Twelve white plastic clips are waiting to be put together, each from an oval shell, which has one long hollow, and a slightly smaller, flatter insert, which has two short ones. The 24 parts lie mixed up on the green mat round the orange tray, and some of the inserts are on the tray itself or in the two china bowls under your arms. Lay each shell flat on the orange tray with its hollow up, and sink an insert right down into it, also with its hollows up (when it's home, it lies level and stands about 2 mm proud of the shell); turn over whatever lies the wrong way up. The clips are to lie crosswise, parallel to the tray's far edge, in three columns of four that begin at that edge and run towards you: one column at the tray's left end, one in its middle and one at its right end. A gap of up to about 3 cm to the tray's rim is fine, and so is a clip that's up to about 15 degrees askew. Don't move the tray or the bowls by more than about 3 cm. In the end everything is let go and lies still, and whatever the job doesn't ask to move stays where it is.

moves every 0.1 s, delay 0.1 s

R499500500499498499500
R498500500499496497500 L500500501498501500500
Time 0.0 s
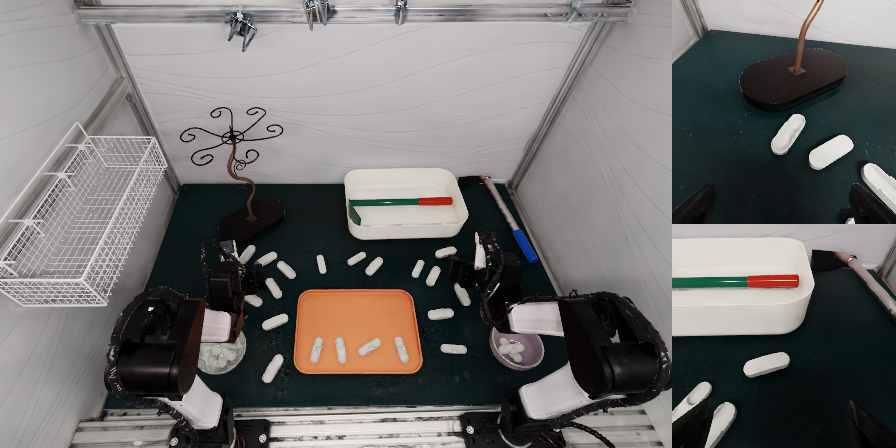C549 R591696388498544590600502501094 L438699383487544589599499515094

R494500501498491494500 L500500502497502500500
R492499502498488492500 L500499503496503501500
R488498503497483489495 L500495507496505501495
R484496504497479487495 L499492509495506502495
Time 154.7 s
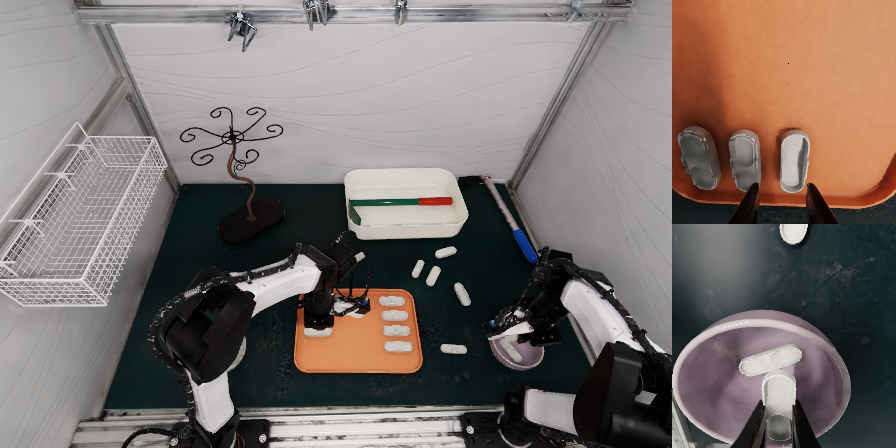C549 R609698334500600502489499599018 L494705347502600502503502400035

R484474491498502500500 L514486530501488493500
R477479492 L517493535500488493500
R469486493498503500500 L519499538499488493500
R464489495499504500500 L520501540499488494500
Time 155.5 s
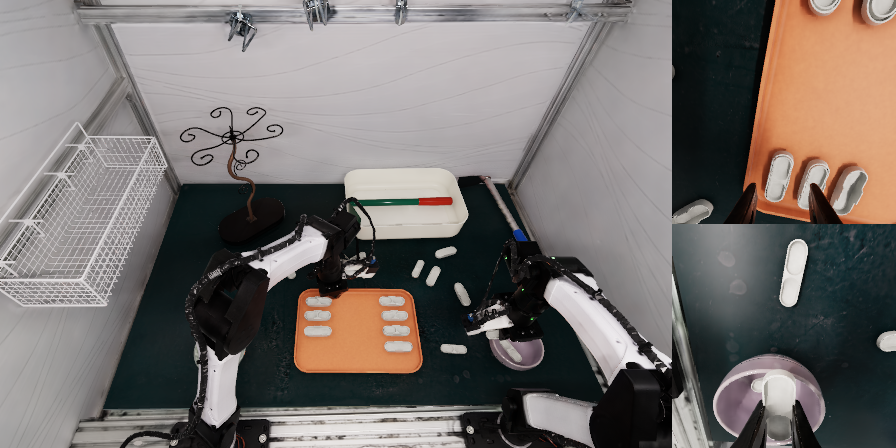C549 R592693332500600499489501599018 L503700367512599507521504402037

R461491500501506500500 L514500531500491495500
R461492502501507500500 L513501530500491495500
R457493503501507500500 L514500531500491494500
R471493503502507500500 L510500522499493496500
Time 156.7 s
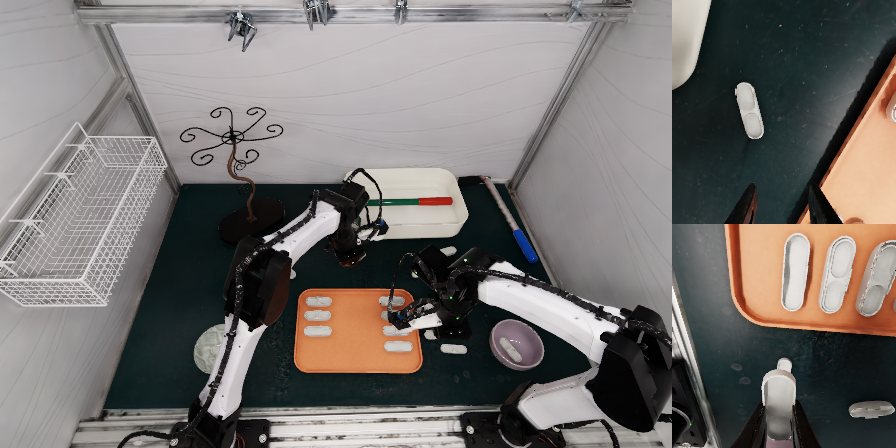C549 R557693333502600498494502600018 L515699390522597514540504408037

R457493506503505502500 L512503527500489494500
R460495506503505502500 L511505525500488493500
R465499505503505502500 L509507523500488493500
R476507505503504502500 L507513518500489493500
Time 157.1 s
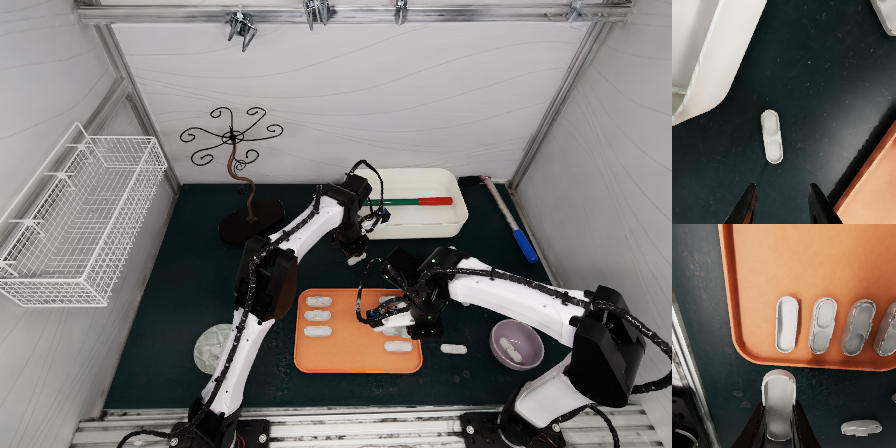C549 R545694333502600499498501600018 L518699396525595516548502412037

R482514505503503502500 L506517517501489493500
R488520505503502502500 L505521514502491493500
R492524503502502501500 L504524511501493495500
R495523502 L503519510502495495500
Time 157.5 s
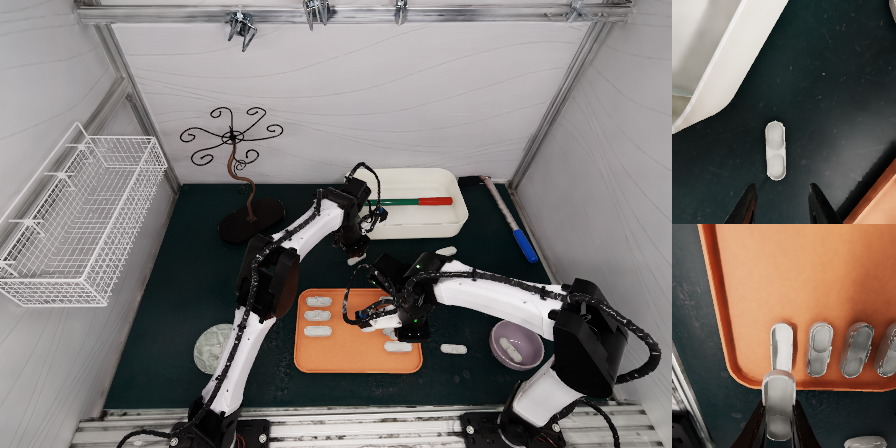C549 R542700334502600499501501600018 L518706398526595517555500417037

R494513503503500502500 L505508513504496495500
R494510504503499502500 L503509511503497496500
R495508503503499502500 L503507510503498496500
R496509502 L502507509503498497500
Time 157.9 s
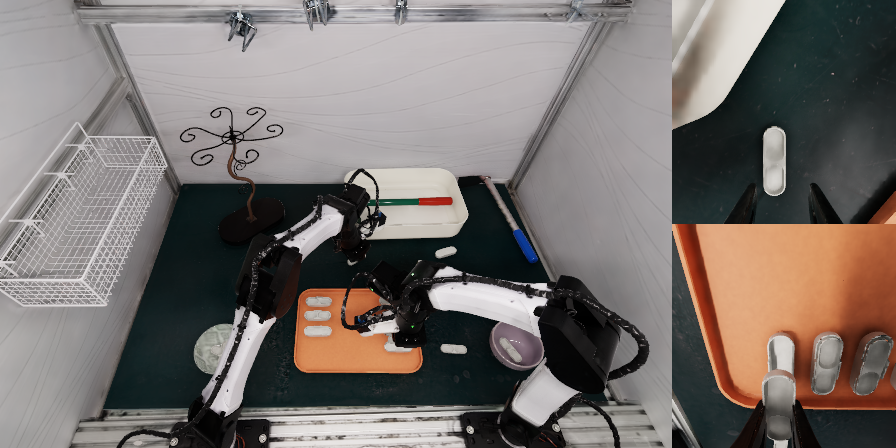C549 R542705334501600500502500600018 L519708399528594519557500418037

R497509501 L501508508502499497500
R497509501 L501506508502499497500
R497506501 L501504508502499497500
R497506501 L501506508
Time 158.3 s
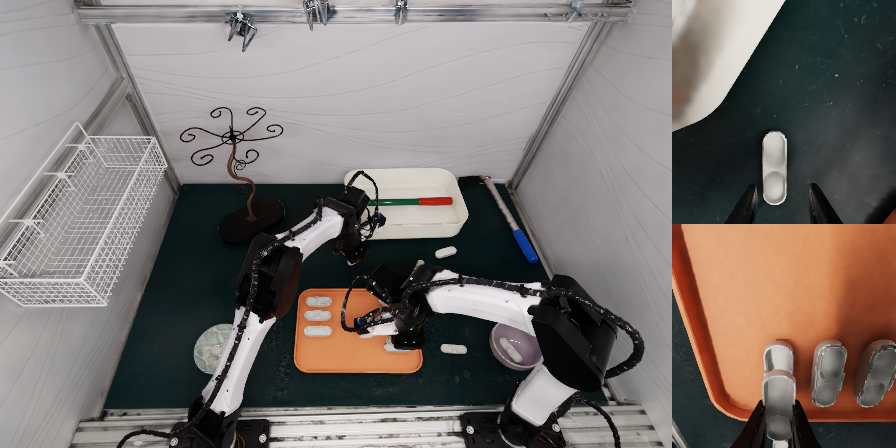C549 R542708334501600500503500600018 L519710399528594519557500418037

R497506501 L501507507
R497505501 L501506507
R498503500 L500506506
R498500500 L500505506
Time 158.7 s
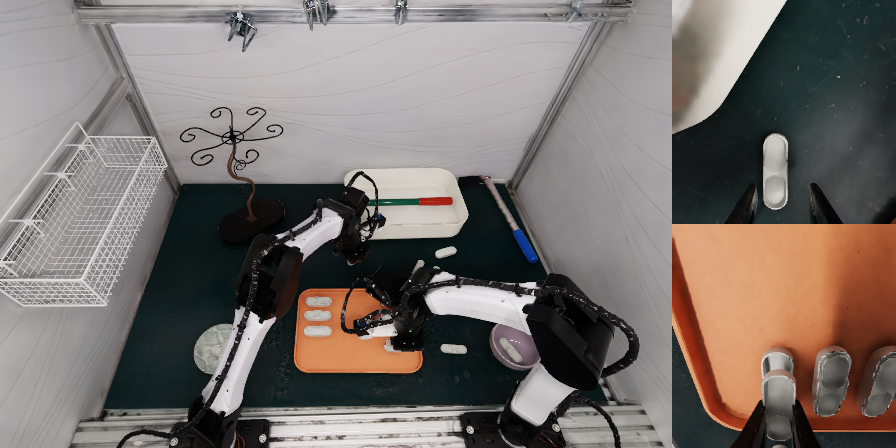C549 R541710334501600500503500600018 L519711399529594520557500418037

L500505506
L500505506
L500505506
L500505505
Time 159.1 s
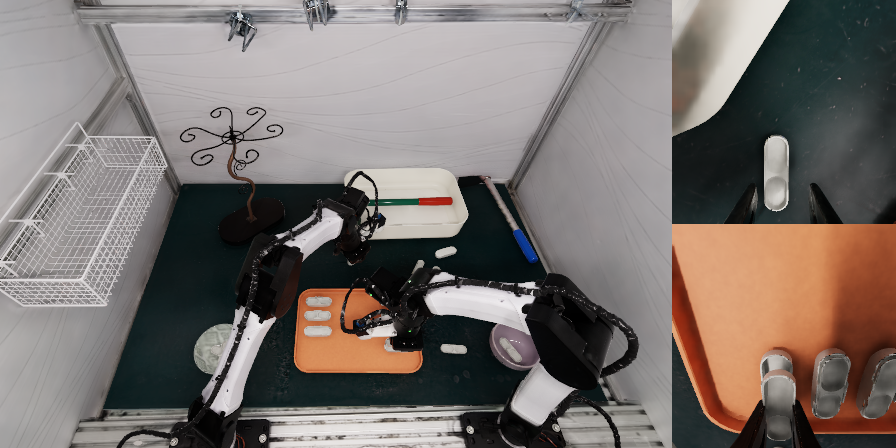C549 R541710334501600501502499600018 L519710400530593521557500418037

L500505503
L500505501
L500505499
L500503499
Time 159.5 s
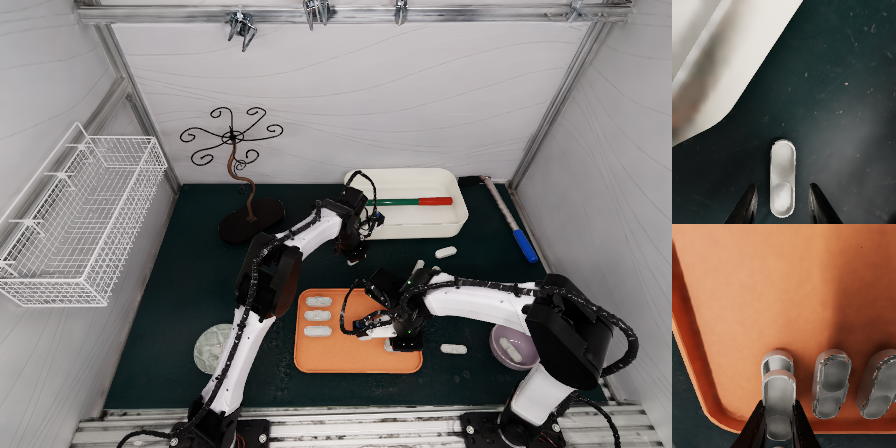C549 R541710334501600501502499600018 L519711401530593521558500418037

hold
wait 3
R500500500 L500501500
R500501500 L500503500
R500502500 L500505501
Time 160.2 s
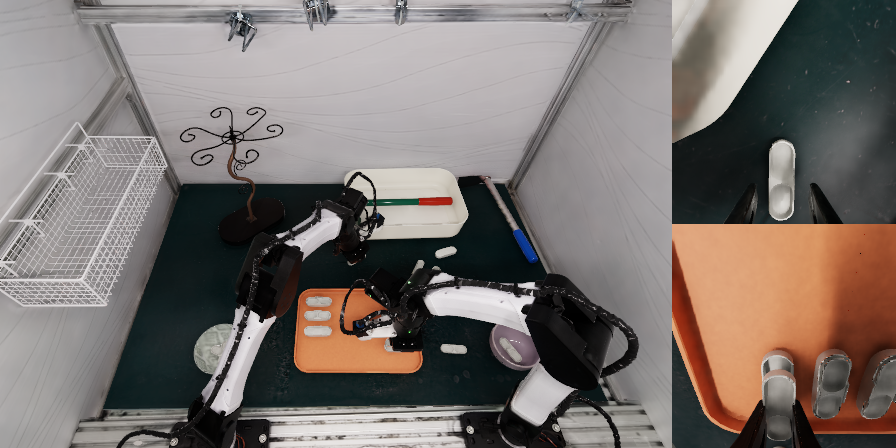C549 R541710334501600501502499600018 L519712401530593521558500418037

R500503500 L500508501
R500503500 L500509500
R500503500 L500509500
R500503500 L500508500
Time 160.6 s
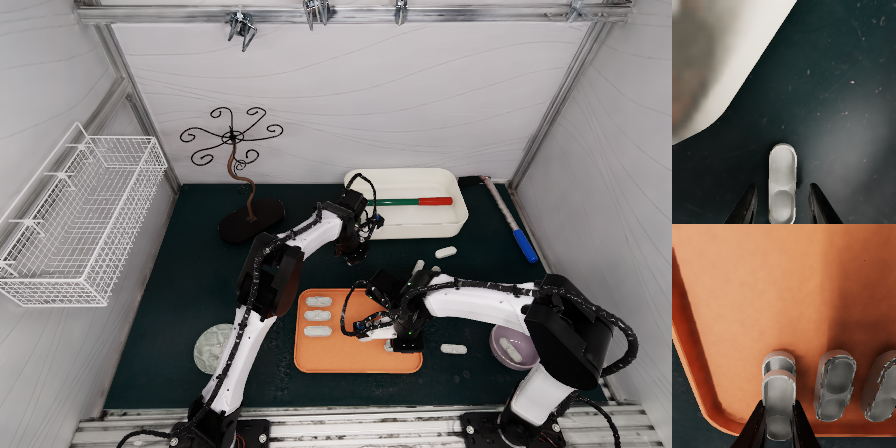C549 R542711334501600501502499600018 L519714401530593521558499418037

R499503501 L500507501
R499503501 L500506500
R499502501 L500504500
L500502500
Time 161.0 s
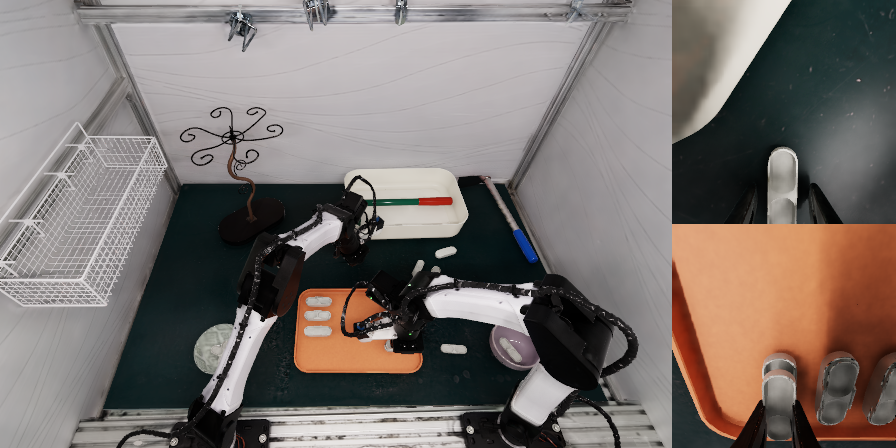C549 R542712334501600501502499600018 L519716401530593521558500418037

hold
hold
R500501500500499500514 L500501500500500501474
R500501500500499500509 L500501500500500501474
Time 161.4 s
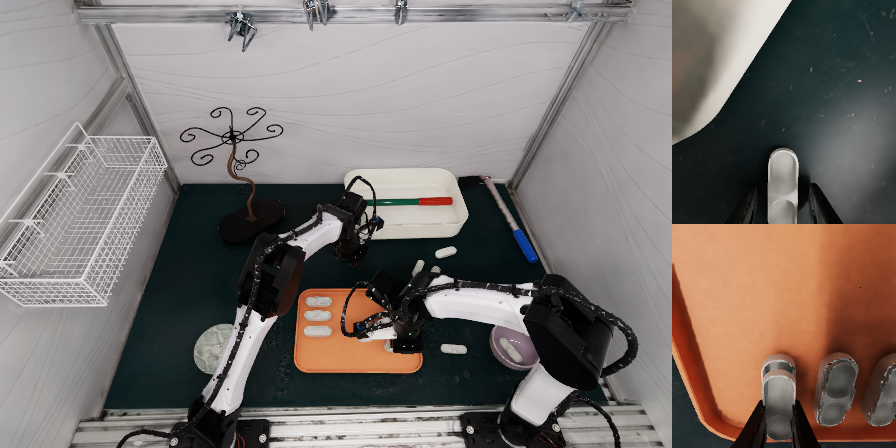C549 R541712334500600502502498600021 L519716401530593521558500418027

R500501500499499500505 L499501500500499501486
L500501500500500501495
L500500500500500501495
L499500500500500501495
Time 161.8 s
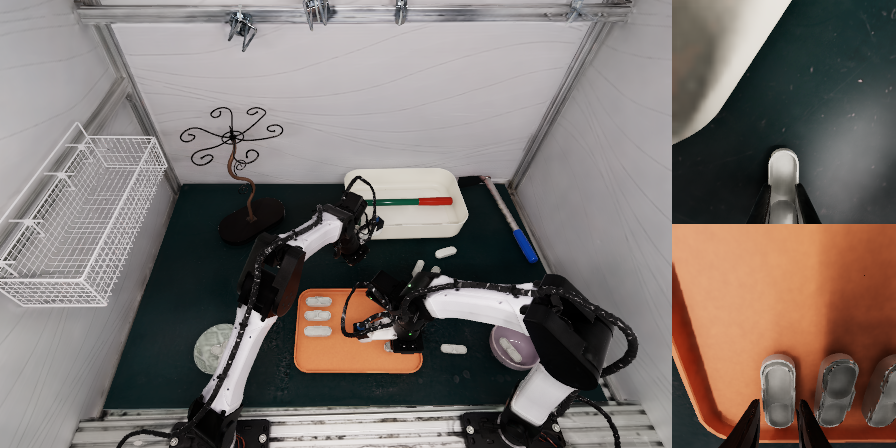C549 R541712334500600502501498600027 L519716401530593521558500418018

R500499500 L500498500500500501505
R500497500 L500495500
R500492500 L499486500
R500487500 L499477500
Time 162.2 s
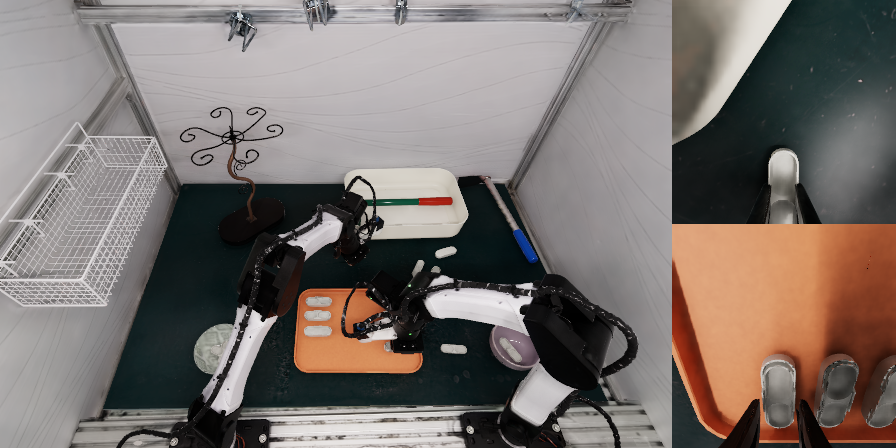C549 R542712334501600501500499600027 L519716401530593520558499418018

R500481503 L500467500
R501476506501499501500 L500459501501502500500
R506475512501498501500 L499457498501504500500
R511475518501497501500 L497457494501507500500
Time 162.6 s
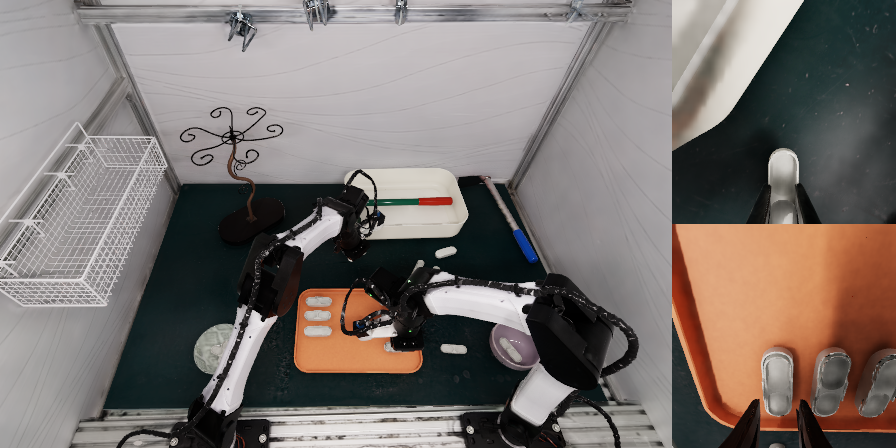C549 R542708335502600501499499600027 L520708402530593520558499418018

R517478528502496501512 L493466485500510500500
R519481534502494501512 L490469479500512499500
R522486537502493501507 L488470474502512498500
R522490538502492501500 L487468473503512497500
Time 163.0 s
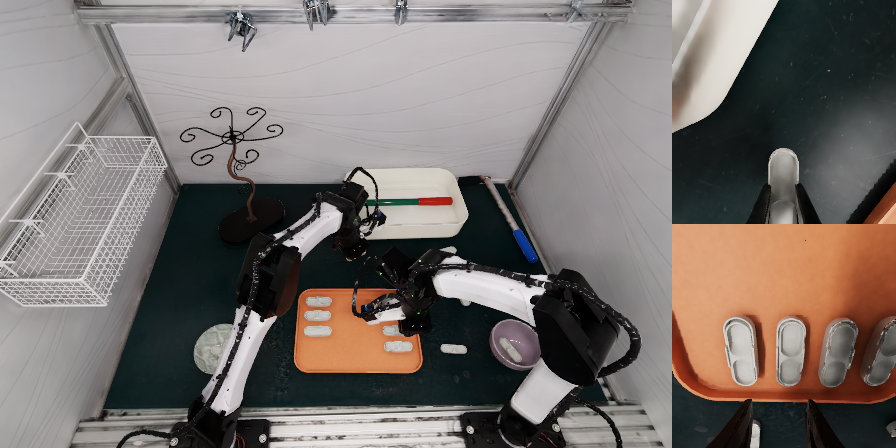C549 R548703345500600502498498600038 L517708396528595513551497414018

R521495534501492500500 L490467477505511495500
R521498534500491499500 L492469480507511494500
R520497536501491499500 L491473477507510494500
R521496539501492500500 L489475474506510494500
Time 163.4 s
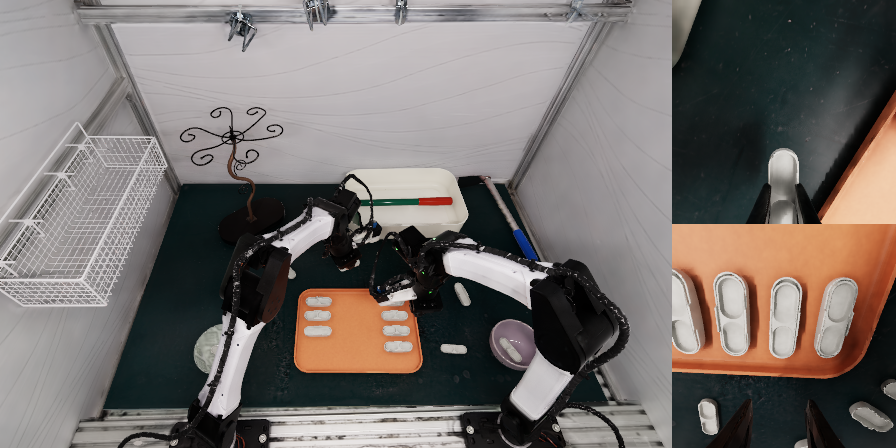C549 R555703357500600503493497600038 L512706386529595509543496410018

R515496527501494500500 L494474484507508494500
R516496527500494500500 L494473483507508494500
R517497529500494500500 L492476479507508494500
R520497536500494500500 L487478470506509495500
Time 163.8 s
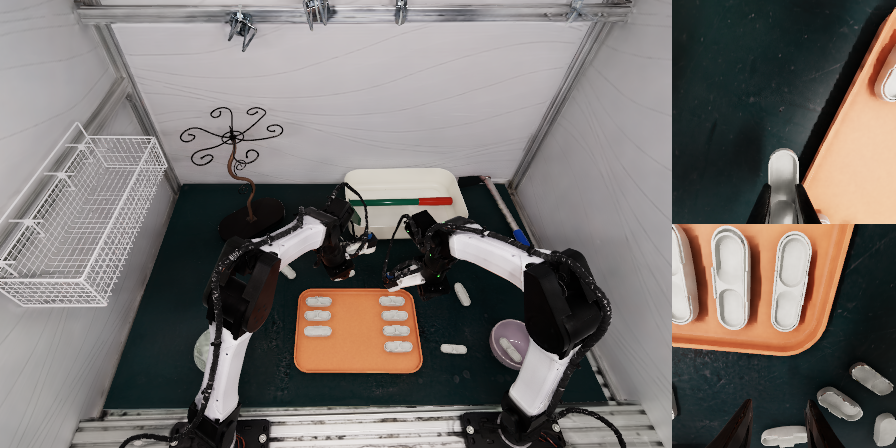C549 R560703367500600504488496599038 L508706378530595508537496407018

R517498527500495500500 L492477479506508494500
R517497526500494500500 L493477480507508494500
R517497527499494500500 L493479478506509494500
R520497535500494500500 L487482468505509495500
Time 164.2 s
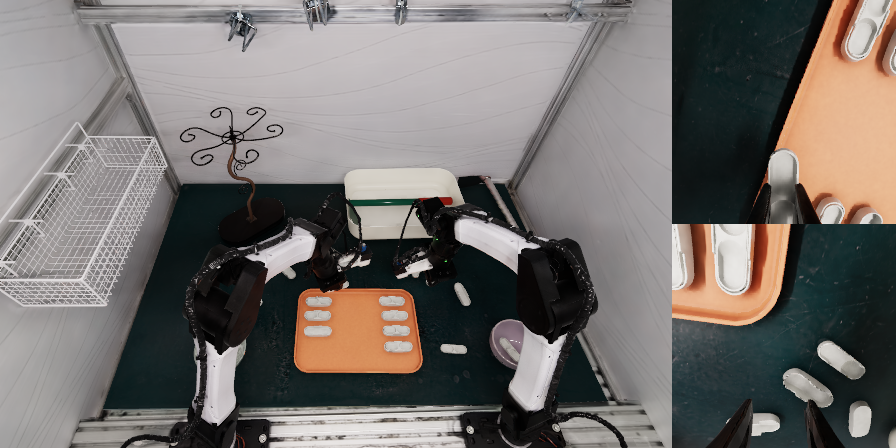C549 R567703380500600506484494598038 L502705367531595506531496405018

R517498526499496500500 L492481477505508495500
R517498524499495500500 L492481477505508494500
R517498525498494500500 L492483475505509494500
R517497530499494501500 L489486469504510495500
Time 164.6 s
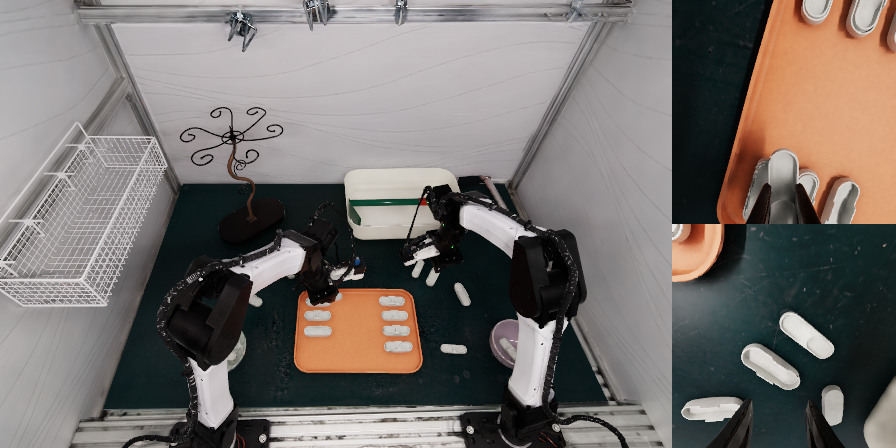C549 R571703388500600507480493598038 L499705359532595505526496403018

R521500532499494501500 L488486468504511495500
R521502527498494501500 L490486471504512494500
R514502518498494501500 L493488478504510495500
R510505514498494501500 L495492481504511495500
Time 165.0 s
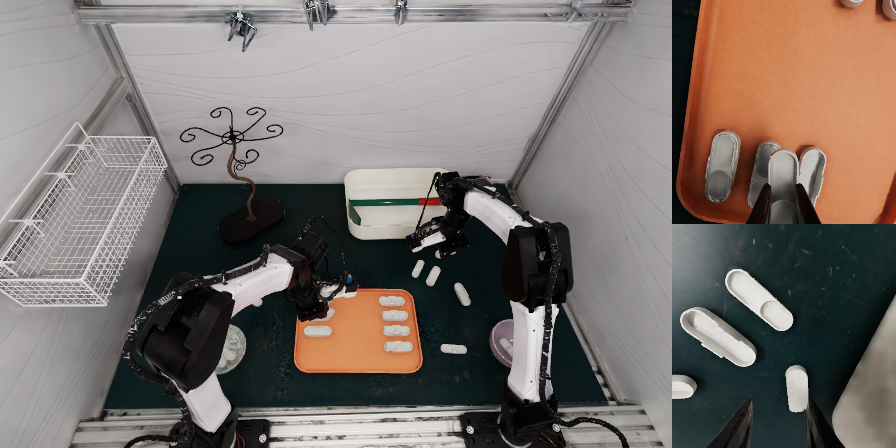C549 R578703400500600509476491597038 L494704349533594502517496402018

R508506510498494501500 L496495484504511495500
R507506510498495501500 L496496485503510495500
R507509508499496501500 L498497490503509495500
R506510505499497501500 L500496494504508495500
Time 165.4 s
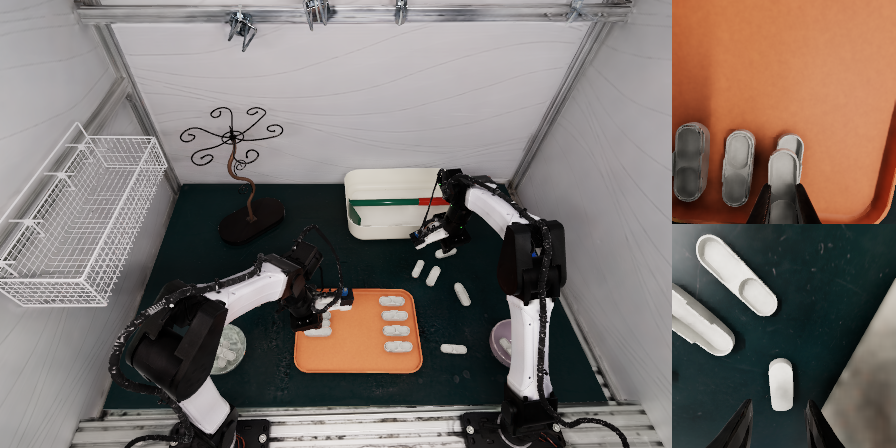C549 R580706404499600508471492595038 L492707345533594499509496401018

R503510504499497501500 L501497495504507495500
R501508504 L502495496503506495500
R500509503 L503495498503505495500
R501508503500499502500 L503496500503505495500
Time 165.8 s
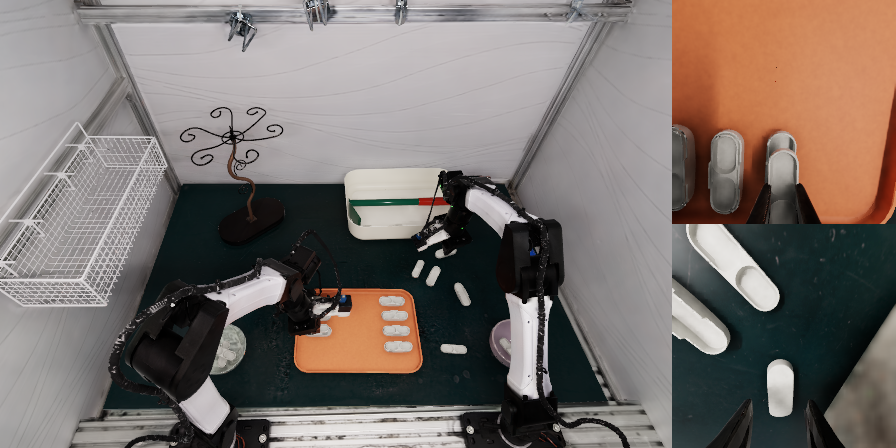C549 R581708404500600507468493595038 L492709344534594498505497400018

R501509502 L503499499502505496500
R501510501 L502499498502504496500
R501511499 L502500497501503497500
R500509499 L502500496500502497500
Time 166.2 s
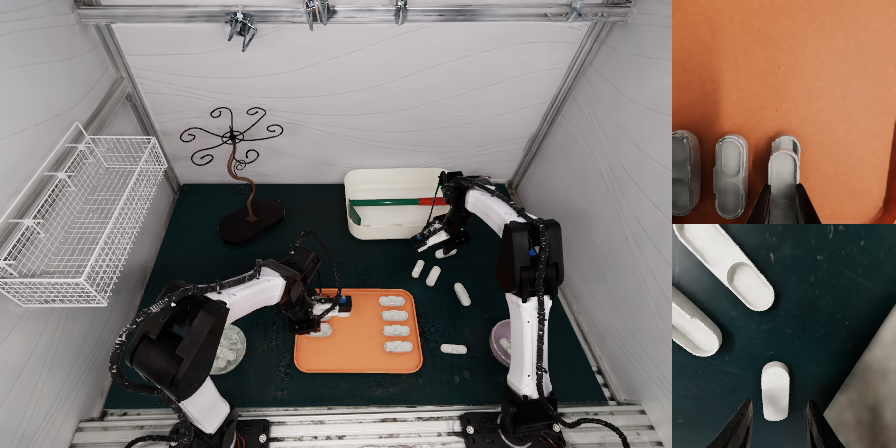C549 R581709405499600509468492594038 L492709344535594500502499400018

R500508498 L502498497500502497500
R500507497 L502497497500502497500
R501506497 L501497496500502497500
R501506497 L501497496500502497500
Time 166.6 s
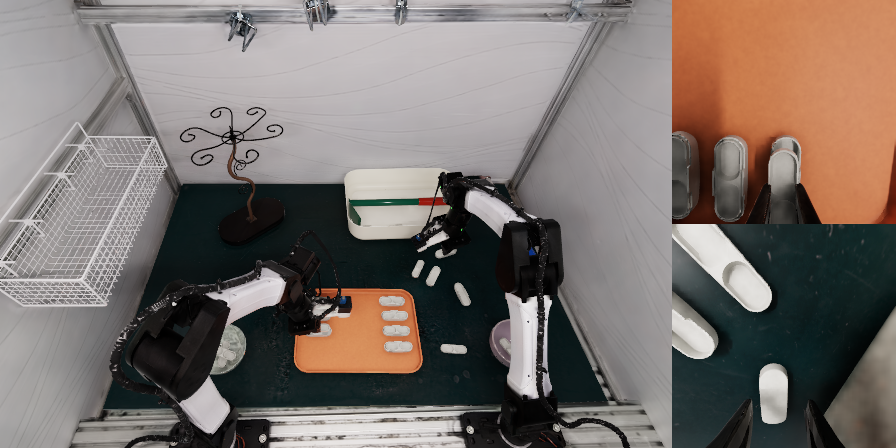C549 R581710405499600509467491594038 L492710344535594500502499400018

R501506497 L501497496500502497500
R501505497 L502496498500502497500
R501504498 L502495499
R500502499 L501495500
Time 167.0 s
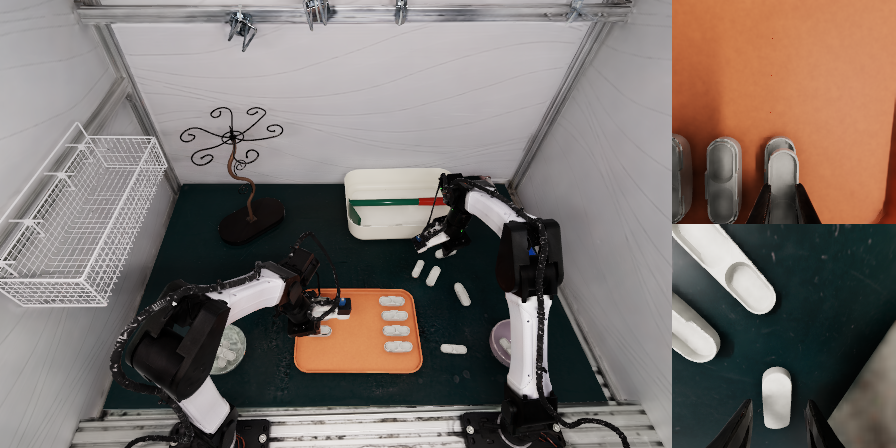C549 R581711405498600507468492594038 L492710343537593498500498400018

L501496500
L500496501
L500497500
hold
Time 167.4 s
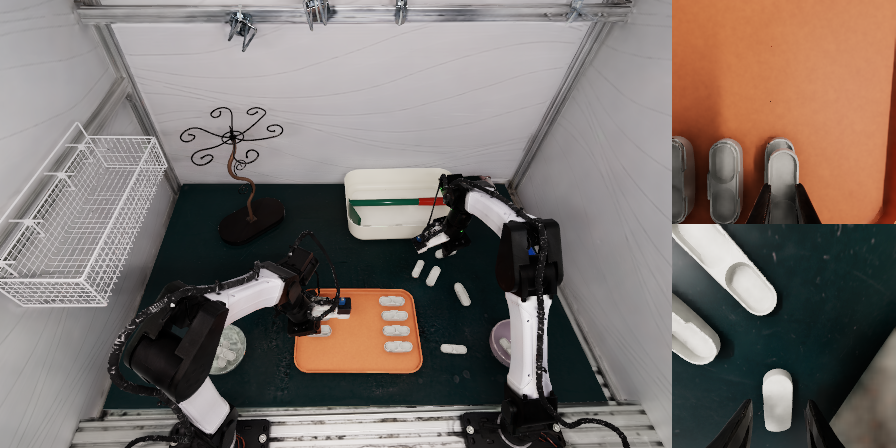C549 R581711405498600507468492594038 L492709343538593499500499400018

hold
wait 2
R500502500 L499502500
R500505500 L499503500
R500507501501500499500 L500504501
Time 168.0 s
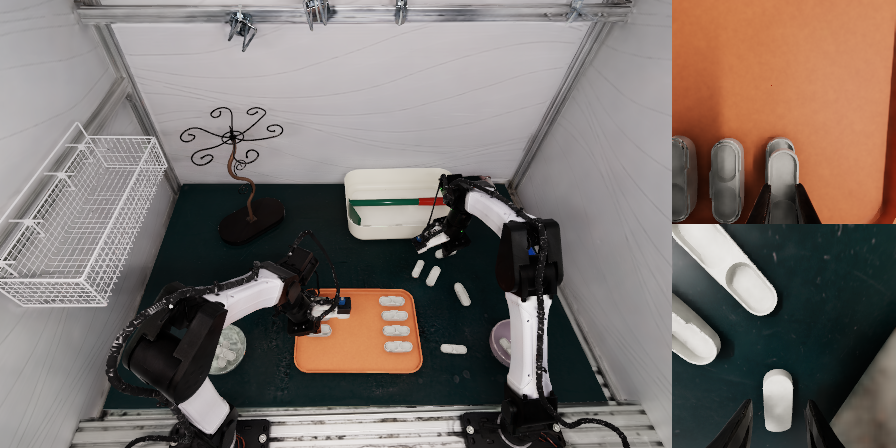C549 R581712404498600507468493594038 L492709343538593499500499400018

R500508502 L500504502
R500508502 L500505502500499501500
R501507504 L500506503
R501507503 L500507502
